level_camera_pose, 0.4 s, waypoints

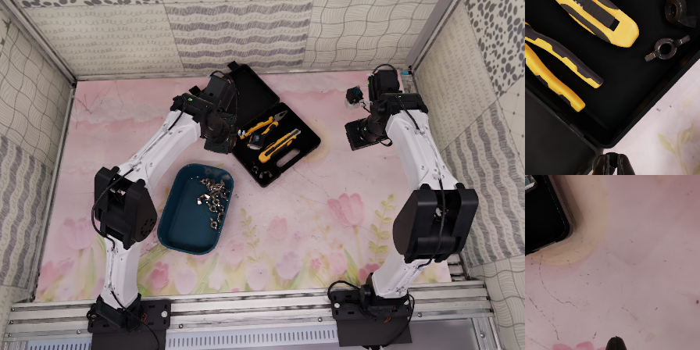R 251 785 424, -8 97 24, 95 1 30, 0. L -87 823 439, 25 95 20, -26 27 -93, 8. Camera 924, 0 92 38, 100 0 0
R563696356492597524595501530000 L478706360525595520474527407008

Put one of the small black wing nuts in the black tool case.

L480720363525594523473530408004
